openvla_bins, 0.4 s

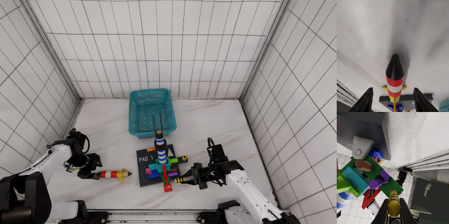R 65 293 749, -85 36 39, 19 89 -41, 15. L -337 288 835, 31 62 72, 0 -76 65, 55. Camera 886, 0 -65 -76

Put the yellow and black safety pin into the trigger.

124 129 128 128 128 128 0 128 128 128 128 128 128 151
